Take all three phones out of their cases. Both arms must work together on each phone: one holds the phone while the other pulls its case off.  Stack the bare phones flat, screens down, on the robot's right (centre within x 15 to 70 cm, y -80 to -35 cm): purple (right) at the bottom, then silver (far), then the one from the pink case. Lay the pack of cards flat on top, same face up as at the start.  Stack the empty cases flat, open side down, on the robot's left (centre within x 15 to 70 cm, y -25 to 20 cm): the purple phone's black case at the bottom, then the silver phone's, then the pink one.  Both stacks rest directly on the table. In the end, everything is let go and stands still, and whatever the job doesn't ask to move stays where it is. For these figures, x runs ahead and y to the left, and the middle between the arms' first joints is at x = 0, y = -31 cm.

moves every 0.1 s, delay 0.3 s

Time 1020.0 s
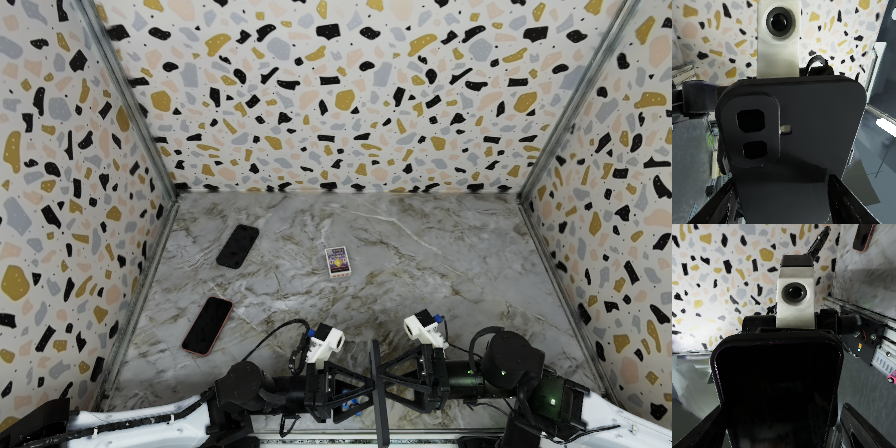C549 R517648299401510503510600499079 L516650295598481498481402501060

R500501496 L498494499502500497500
R500501496 L498494499501500497500
R500501496 L498493499501500497500
R500501496 L498494499501500497500
R500501496 L498494499501500497500
R500501496 L498494499501500497500
R500501496 L498494499501500497500
R500501496 L498494500501500497500
R500502496 L499494500501500497500
R500502496 L499494500
R500502497 L499494500
R499502497 L499494500
R498502497 L499494500
R497503497 L499494500501500497500
R497503497 L499494500501500497500
R497503497 L499494500501500497500
R497503497 L498494499501500497500
R498503497 L498494499501500497500
R499503497 L499494500501500497500
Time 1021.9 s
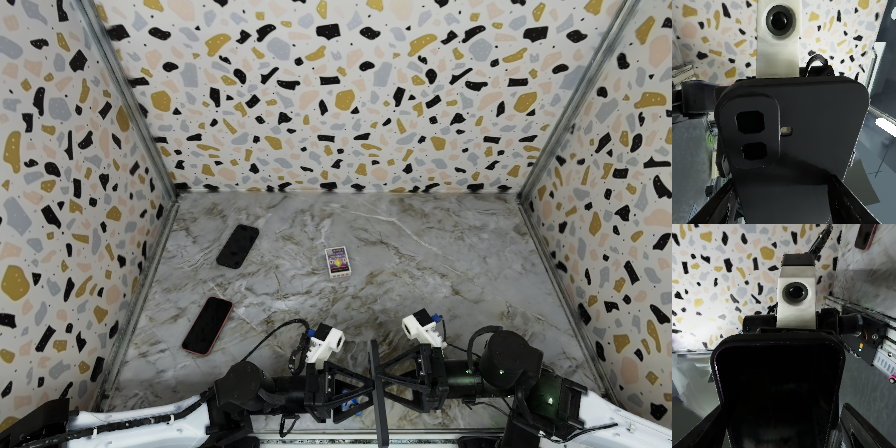C549 R517648299400509502509600499079 L516650295598481498481402501060

R499503497 L499494500501500497500
R500503497 L498494499501500497500
R500502497 L498493499502500497500
R500502497 L498493499502500497500
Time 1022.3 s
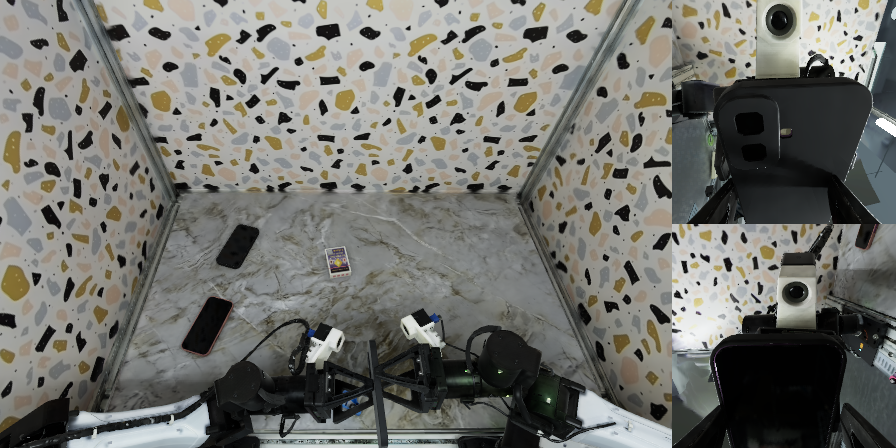C549 R516648299400509501509600499079 L516650295598481498481402501060

R500502497 L498493499502500497500
R499502497 L498493499502500497500
R499502497 L498493499502500497500
R500502497 L498493499502500497500
R500502497 L498493499502500497500
R500502497 L498493499502500497500
R500502497500499500514 L498493499502500497500
R499502497500499500514 L498493499501500497500
R499500497500499500507 L499494499501500497500
R500497498 L499495499
R500497498 L499495499
R500497498 L499495499
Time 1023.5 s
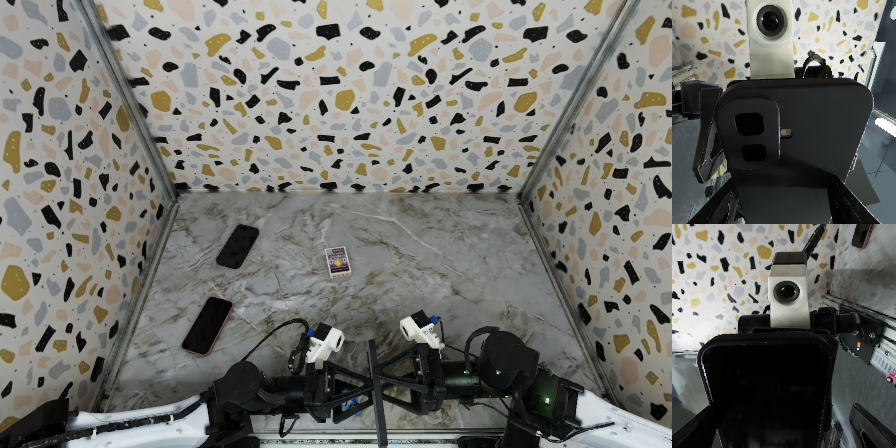C549 R516650299401511501511599499092 L516650295598481498481402501060

R500497498 L499495499
R500497498 L499495500
R500497498 L499495499
R500497498 L499495499
R500497498 L499495499
R500497498 L499495500
R500497498 L499495500
R500497498 L499495500
R500498498 L499495500
R500497498 L499495500
R500498498 L499495500
R500498498 L499495499
R500498498 L499495499
R500497498 L499495500
